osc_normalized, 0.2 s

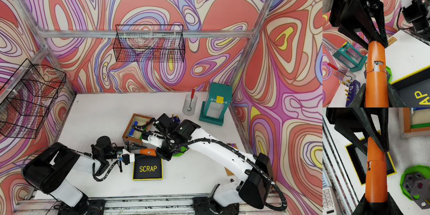R 184 -51 180, 7 38 -92, 92 -38 -9, 28. L 209 22 149, 5 -100 -5, -77 -1 -63, 28. Camera -124 -49 874, 64 -2 -77, -3 -100 0

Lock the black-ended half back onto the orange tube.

[-0.010, 0.009, -0.001, 0.059, 0.155, -0.065, 1.00, -0.007, -0.001, -0.007, 0.005, 0.013, -0.010, 1.00]
